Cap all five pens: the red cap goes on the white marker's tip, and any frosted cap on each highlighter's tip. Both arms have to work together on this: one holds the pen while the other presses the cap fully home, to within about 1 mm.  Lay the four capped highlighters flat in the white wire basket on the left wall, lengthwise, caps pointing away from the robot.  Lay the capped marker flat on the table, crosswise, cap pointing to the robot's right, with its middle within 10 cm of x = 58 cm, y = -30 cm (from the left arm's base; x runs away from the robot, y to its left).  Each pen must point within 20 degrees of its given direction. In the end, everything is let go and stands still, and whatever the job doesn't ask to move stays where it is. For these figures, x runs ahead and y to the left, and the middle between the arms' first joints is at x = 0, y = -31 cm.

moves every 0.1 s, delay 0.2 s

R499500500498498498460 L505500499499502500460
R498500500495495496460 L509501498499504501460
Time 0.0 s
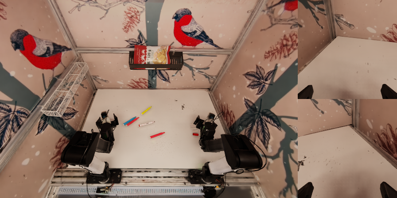C550 R606692370538528588591505459093 L423687370464519592593507535092

R497500500491491493460 L517501496497508501460
R496497501489488491474 L523499495497511502474
R494497502487485489483 L531498494496514502483
R492498504485483487495 L535500493495516503495
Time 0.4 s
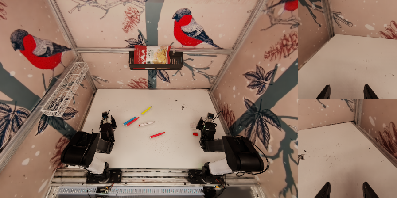C550 R605693369535532588593499463038 L425688369467521592594508532038

R491500503483482486500 L538504491493518504500
R490501503482481486500 L538506491492519505500
R490501501481481486500 L539508490492519505500
R491502500481481486500 L539508490492519505500
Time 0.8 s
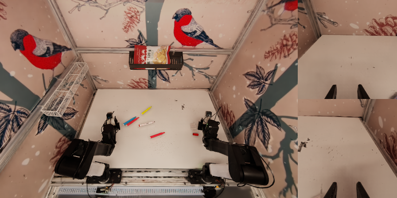C550 R603693369526541587596484479027 L436686367481523595598510517028

R491502499481481486500 L540509489491519505500
R492502498481481486500 L539507489492519506500
R492501498482481486500 L539506490492519505500
R492499498482481486500 L539503492493519505500
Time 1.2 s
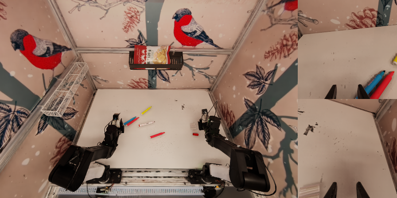C550 R601694370518554582595469500027 L448688364498530595599514497028

R493499497482481486500 L539500494494519504500
R493500497482481486500 L541496495495520504500
R493504495481481486500 L541496495495520504500
R493507494479481486500 L541495494496520503500
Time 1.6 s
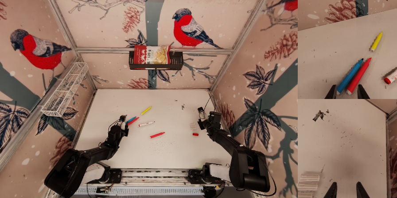C550 R599694370513565575588458522027 L459692361514539591596516478028

R493506494480481487500 L541496493496520503500
R491504494481480489500 L541496493496520503500
R490504493483477492500 L542496493495520503500
R490504493484475496500 L542497493495520503500
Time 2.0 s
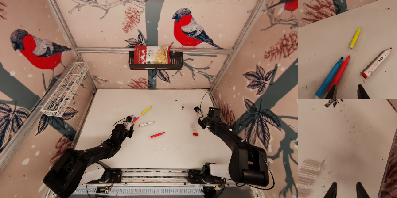C550 R598695370510576564576453544027 L471693358529545584590517459028

R489504493485473499500 L542499492494520504500
R489503493486472501500 L541500491494520504500
R488502492487471502500 L541499491495520503500
R486502492487471503500 L541499490495520503500
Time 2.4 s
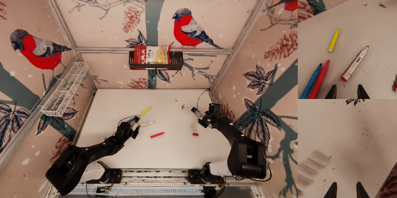C550 R596696369503583555563456564027 L482693356541550576582517445028

R485502491486471503500 L541499490495520503500
R485502490486471503500 L542498490495520503500
R486503488486471504500 L541498490495520502500
R487503486485471504500 L541499489494521502500
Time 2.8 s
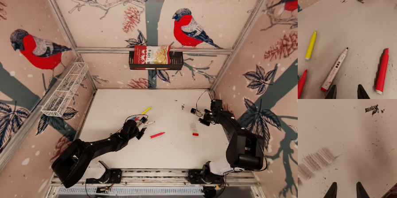C550 R593697369488589544541464584027 L495694352553557562568515428028

R487503485485472504500 L540499488494521502500
R487503485484472504500 L541498488494521502500
R487503483484472504500 L539501487494521502500
R488503482484473504500 L535503488494520502500
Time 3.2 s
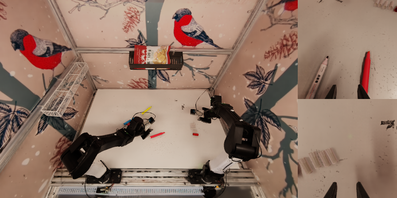C550 R592698369479593532521473594027 L505695350561562550556512418028

R489502480486479504500 L524503489496516502500
R490507480488486504500 L515507491498511501500
R490511481490491504500 L510508493499508500500
R490514484492494504500 L509509496500505499500
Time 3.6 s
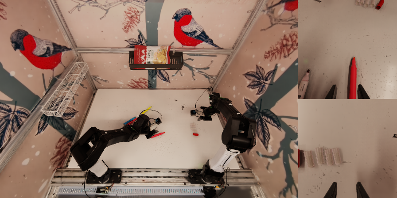C550 R590699369473595516496482598027 L516697347566567534540507409028

R490514486492495504500 L509508497501504498500
R490514485492496504500 L509504498502504497500
R490515486492497504500 L507505498502504497500
R490515486493497504500 L506506498502503498500
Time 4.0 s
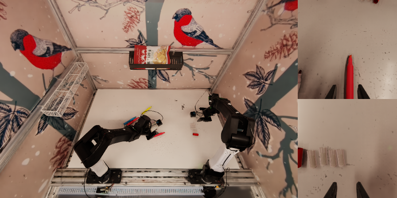C550 R590701367472595513491484598027 L517701346566569531538506408028

R489515486493497504500 L506507497501503498500
R489513487493497504500 L506505497501503498500
R490510487493498504500 L506503498501503498500
R490507487493498504500 L505500498501503498500
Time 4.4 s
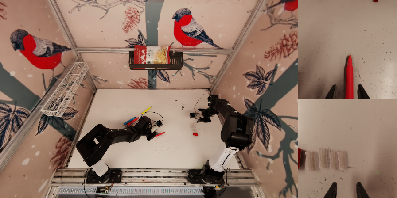C550 R590704367472595511490485598027 L517703346566568531537506407028

R491505486493498504500 L505500497501503498500
R491505485493498504500 L504499497501503498500
R491505485493499504500 L504499497501503499500
R492505486493499503500 L503500497
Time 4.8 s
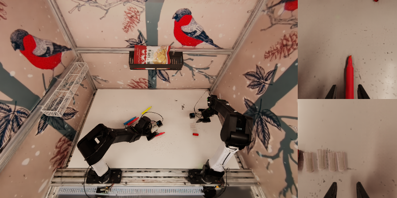C550 R590705368471595511489485598027 L518704346567568532537507407028

R494503489494499502500 L503500498
R496501493496500501500 L502500499
R499500496
hold
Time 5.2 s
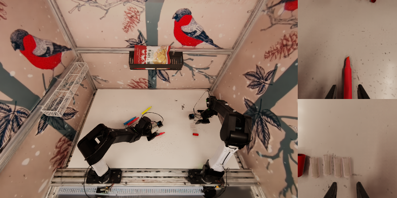C550 R588707365469595506488489599027 L518704346568567530535507407028

hold
hold
hold
hold
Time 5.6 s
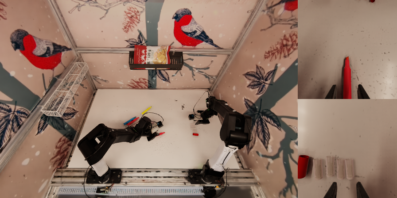C550 R587707364468595505488491599027 L519704346568567530535507407028

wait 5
R501503505500498500500
R501507509499497500500
R501508511498497500500
R501508512498496500500
R501506511499496500500
R501505510499495500500
R500505509499495500500
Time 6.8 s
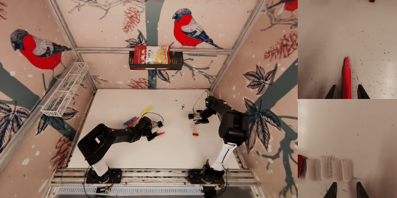C550 R588709366468595502487493599027 L519704345568567530535507406028

R500505509498495500500
R499505507498496500500
R499503505499496500500
R499502502499497500500
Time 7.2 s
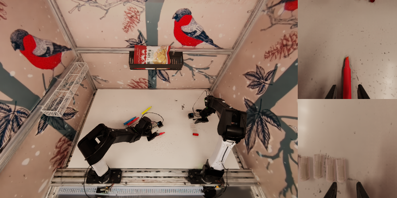C550 R588711369467595500484494599027 L519704345568567530535507406028

hold
R500500503
R500500503
R500500503
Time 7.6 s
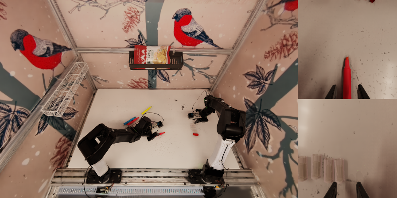C550 R588712369467594499483495598027 L519704346568567530535507406028

hold
hold
hold
hold
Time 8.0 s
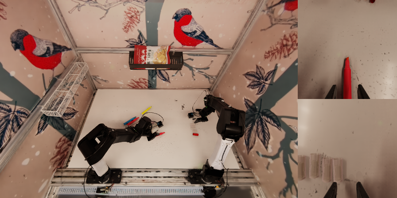C550 R588712369467594499482495598027 L519704346568567530535507407028

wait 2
R500504498499500500500 L495509500498499501500
R500508497498500500500 L491517501496498503500
R500508497 L491517500496498503500
R500506497 L492518498496499503500
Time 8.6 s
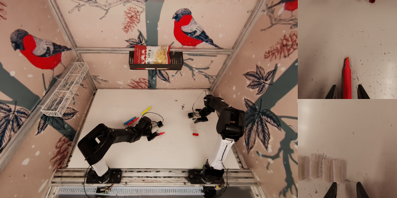C550 R588712369467594498481495598027 L519704346568567530535507406028

R501503498 L492516499497499503500
R500506497498500500500 L492518498496499503500
R500510496497500500500 L492519498496499503500
R500510496497500500500 L492514499497499502500
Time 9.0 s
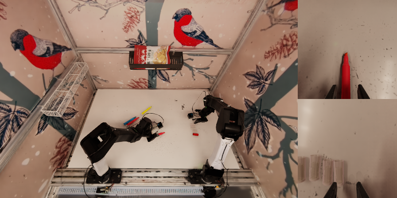C550 R588713369467594497481497598027 L518709345566570528535505406028

R500510496497500500500 L493512499497499502500
R500511496497500500500 L493511499497499502500
R500512495497500500500 L493512499497499502500
R500515494496500500509 L492513499497499502500
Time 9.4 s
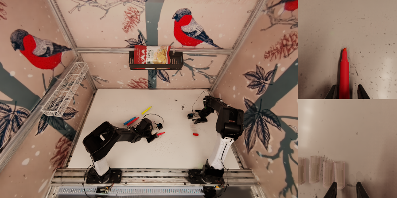C550 R588715368466594495481498598027 L518712344564572526534504406028

R500517494495500500509 L492513499497499502500
R500519493495500500505 L492513498497499502500
R500514495496500500500 L493511499498499502500
R500507497 L493508499
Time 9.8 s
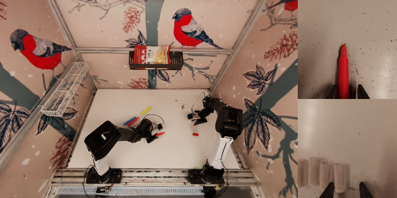C550 R587717367466594492481502598035 L517714344563574525534502406028

R500507497 L494506500
R500507497 L494505500
R500507497 L494505500
R500507497 L494505500
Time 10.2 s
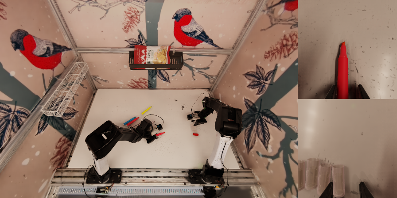C550 R587718367466593491481503598035 L517715344562574525535502406028

R500507497 L494505500
R500507497 L495505499
R500507497 L496505498
R500507497 L497504498
R500507497 L498503498
R500507497 L498503498
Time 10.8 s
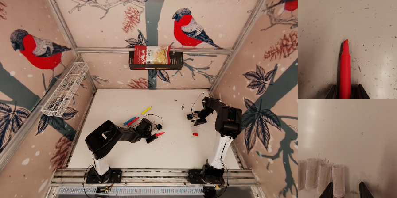C550 R587718367466593491481503598035 L516716344562574525535502406028

R500507497 L498503498
R500507497 L498503498
R500507497 L498503498
R500507497 L498503498
R500507497 L498503498
R500507497 L498503498
R500507497 L498503498
R500507497 L498503498
R500507497 L498503498
R500507497 L498503498
R500507497 L498503498
R500507497 L498503498
R500507497 L498503498
R500507498499500500464 L498502498499500501473
R500506498499500500464 L499501498499500501473
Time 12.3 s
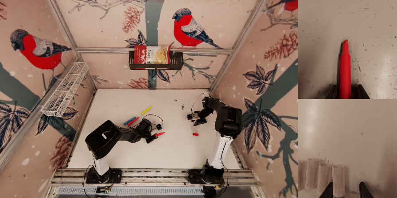C550 R587718367466593491481503598035 L516716344562574525535502406028

R501505495498500499485 L500501497499500500487
R501504495498500499487 L500500498499500500487
R501504495499500499487 L500499498499500500487
R501503495499500499487 L500499498
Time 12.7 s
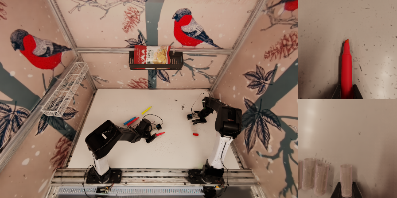C550 R587718368465594492481501598014 L516716344562574526535502407014

R501495497501500499490 L501489499501500498490
R502487500504500498490 L503480501503500497490
R502471503509500497490 L504462504507500493490
R502455507515501496490 L507443508512500489490
R492441511521501497490 L504433515512500487490
R483435514526501498490 L502428522512501485490
R470448509524502500490 L495440522506503488490
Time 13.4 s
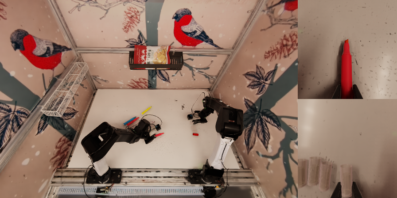C550 R587714368467594496480497598014 L514712343563573526536502407014

R461463505521504503490 L494449518501505490490
R462474505518505505490 L497454515500507491490
R461476507519505506490 L496455512499508491490
R460472511521506507490 L493456511498508492490
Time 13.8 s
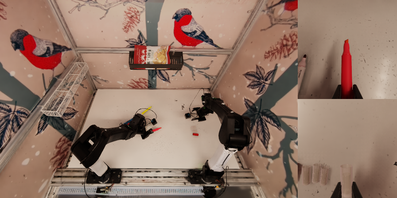C550 R578702368470594513478480595014 L508703348565571526538499408014

R461471512521506507490 L493456511499508492490
R459469513522506507490 L493457511500508492490
R458470513522506508490 L492459510499508492490
R462471512521506507490 L493462509499508492490
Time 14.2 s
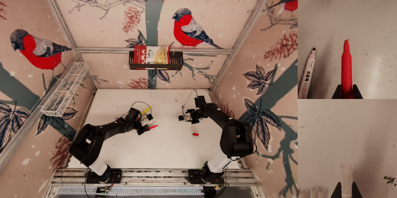C550 R567700366467592522479470593014 L502700351566573519537490408014

R461469514522507507490 L492464510499508493490
R461467516523508507490 L491469508498508494490
R463467515523508508490 L492472507497508494490
R462465515524508509490 L491472507497507494490
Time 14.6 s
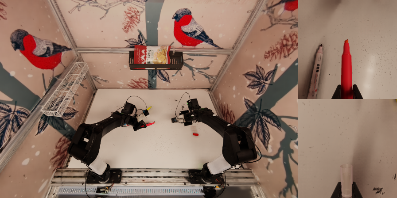C550 R552698365464587534481458589014 L496694354568573511534482408014

R461463516524508509490 L491472507497507494490
R462462517524507509490 L492472507498507494490
R460460517524508510490 L491473507498507494490
R462459517524508511490 L491473506498507494490
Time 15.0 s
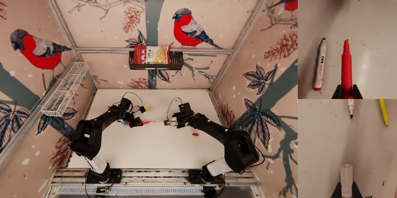C550 R539697363463582545482447583014 L490692356568573503531474409014

R463458516524508512490 L492474505498506494490
R474460517520507512490 L497476504500506494490
R479463517517507511490 L505477503501505494490
R481466516515507510490 L512478504502504494490
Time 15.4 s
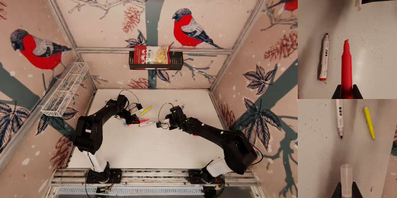C550 R527694363462574555484436575014 L484689358568573496529468410014

R479469513513506509490 L514478507503503494490
R479471512512505509490 L515478508504503494490
R483471514511505510490 L515479508504503494490
R484468515511505510490 L515479507504503494490
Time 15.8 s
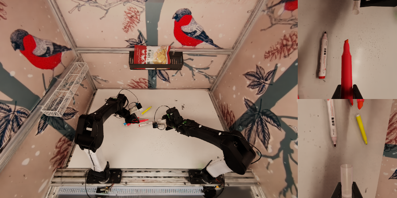C550 R521692363462571560486432572014 L484689358568573492527465410014

R483466516511504511490 L516480507504503494490
R482466515511504511490 L516480507504502494490
R481464516511503511490 L516479507504502494490
R483464516512503511490 L515479507504502494490
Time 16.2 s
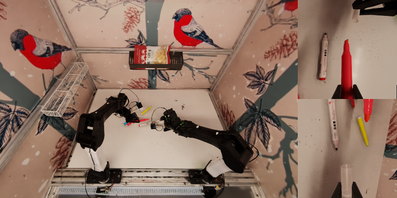C550 R519693362464570561486431571014 L485688359568573491527464410014

R485463517511503511490 L514479507504502494490
R488464517511503511490 L513480506504502494490
R489465516510503511490 L513481505504502494490
R489465516510503511490 L513480505504502494490
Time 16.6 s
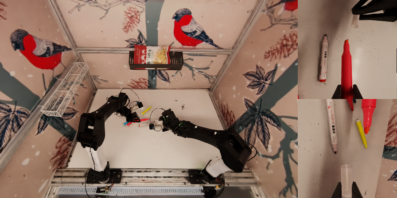C550 R517693362463570562486430570014 L486688359568573491526464410014

R489466516510503511490 L513480505505502494490
R490468514509503510490 L511483505504501494490
R493474511508502508490 L506489502503500496490
R496481506505501505490 L503492502503500498490
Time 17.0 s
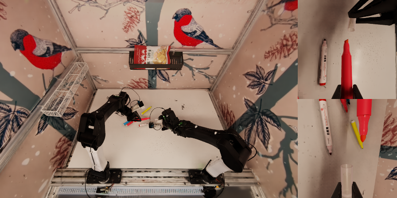C550 R516690364462566564490428568014 L488686360570571491524464410014

R498486503504500503490 L501493503503500499490
R499490501502500502490 L500494502
R499495501 L500495502
L500496501
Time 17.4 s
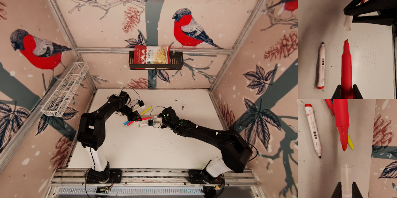C550 R514685367460561568494424565014 L489685360571569490523463410014

L500497500
R501502499
R501502499
R501502499
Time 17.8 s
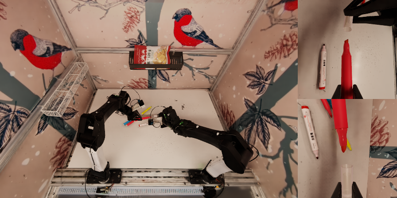C550 R514684367459560569495423564014 L489683360572569492523465409014

R501502499 L499502499
R500502499 L499502499
R501502499 L499502500
R500502499 L499502499
R501502499 L499502499
R501502499 L499502500
R500502499 L499502500
R500502499 L499502499
R500502499 L499502500
R497501496500499500490 L502502498499501500490
R493501494500497500490 L505502496499502500490
R491501492500497500490 L506502495
R491501492500497500490 L507502495500503500490
R492501492 L506502496
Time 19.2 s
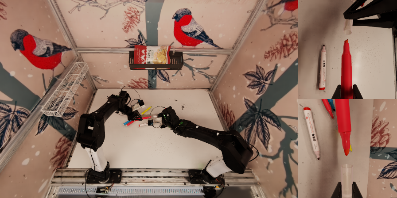C550 R513684366459560568494423564014 L490683360572569492522466409014

R493501493500497500490 L505502496
R493501493500497500490 L505502496500502500490
R491501492500496500490 L506502495
R489501490500495500490 L508501495500503500490
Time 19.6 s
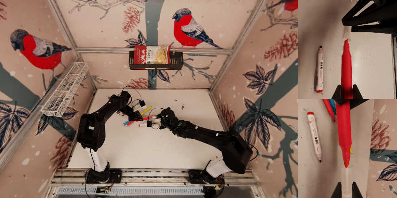C550 R512684364458560568493423564014 L491683359572569490521466408014

R488500489500494500490 L508501494500503500490
R486500489500494501490 L509501494500503500490
R486499489500494501490 L510500494499503499490
R482495489501492504490 L511496497500502497490
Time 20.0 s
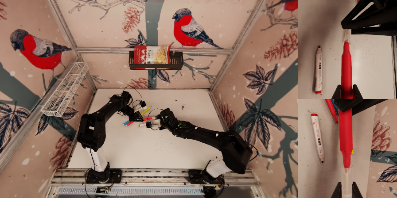C550 R511684363458561567491423564014 L492683358571570489520466408014

R474491486501489507490 L516493499502503494490
R468487483501487509490 L520490499503504492490
R463484481501485510490 L522488500503504491490
R460483479501483512490 L524487501504504490490
R466484483501485510490 L520488502504504490490
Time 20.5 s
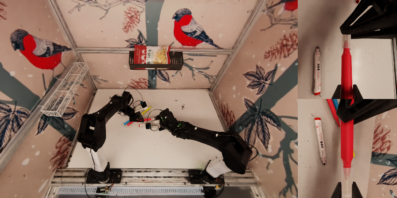C550 R509684361455561566489424564014 L493683357571570488518466408014

R463482481501484512490 L522486503505504489490
R460481479501482512490 L523485503505505489490
R458479478501481513490 L524484503506505488490
R456478477501480514490 L526483503506505487490
R453477475501479515490 L527482503506506486490
R451476474501478515490 L528481504507506486490
R451475474501478515490 L528480504507506486490
R451475474501478515490 L528481504507506486490
R451475474501478515490 L528481503507506486490
R451475474501478515490 L528481504507506486490
R451475474501478515490 L528481504507506486490
R451475474501478516490 L528481503507506486490
R451475474501478515490 L528481504507506486490
R451475474501478515490 L528481504507506486490
R451475474501478515490 L528481504507506486490
R463482481501484512490 L521486503505504489490
R475488488501489508490 L515491502503503493490
R486494493501493504490 L508496500501502497490
R498500499501498500490 L501501499499500500490
R499500499500498500514 L500501498
R499500498500498500514 L500501498
R500500498500498500512 L499501498
R501500499 L498501498
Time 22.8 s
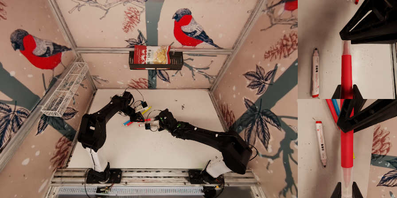C550 R508684361455561565489424564014 L494683357571570488518466408014

R511497498 L488498496
R520494496 L479496495
R534495493499499500500 L469487493502496501490
R544502491495500498500 L462479493503491503490
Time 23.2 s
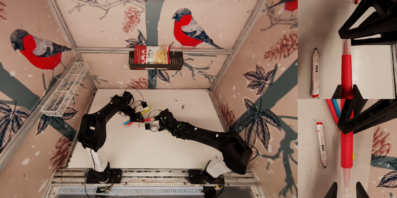C550 R508683360453560565489423563026 L493683357571570488517466408014

R542508490493500497500 L464476491504490504490
R541517488489500496500 L465476493504488506490
R542524485485500496500 L463480493503487508490
R545529483482501495500 L460482493501484509490
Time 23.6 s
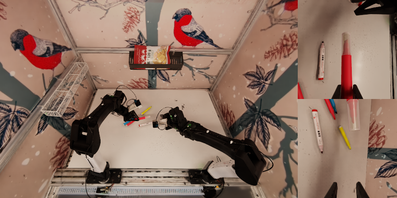C550 R520678360454559566493423564026 L483675356571570497525471407014

R533526485485500496500 L470490495500488508490
R531526482484499496500 L469490495500488508490
R534527481483499496500 L467489495499487508490
R542528480480500497500 L460484496501484508490
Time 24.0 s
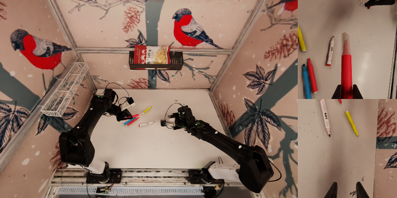C550 R532680360458566562496430571026 L474667355568573509537477410014

R532523483485500497500 L469486496501487507490
R529523481484499498500 L470483497502488507490
R530523480483498498500 L468481498502487507490
R540523480481500498500 L460476500504484508490
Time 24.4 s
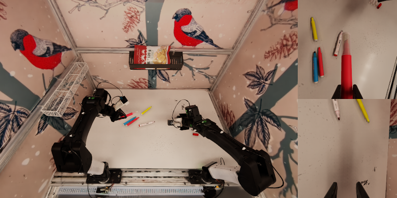C550 R544684357462575554498441581026 L465662353562576519549482415014

R529518483485499499500 L469481500503487507490
R525515483485498500500 L470480498503488507490
R527516483484498500500 L468480498502487507490
R536518483481500500500 L460476499503484508490
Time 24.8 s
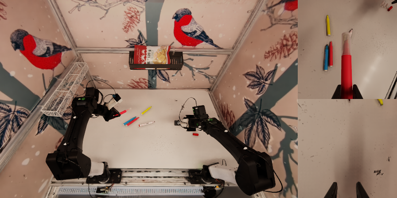C550 R556689354465582546501451587026 L456655353556578530560488421014

R526518484483499500500 L469481499503487507490
R524519481482497501500 L470480497503487507490
R526519479482497501500 L467480497503486507490
R536519479480500501500 L459475498504483508490
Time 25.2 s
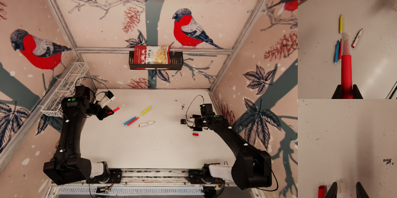C550 R567691353468587538504461592026 L447649353548579540570494429014

R524516480483499501500 L469481499503487507490
R521518479482498502500 L469481497503488507490
R523520478481498503500 L466480497503487507490
R532523478478501503500 L458474498504484508490
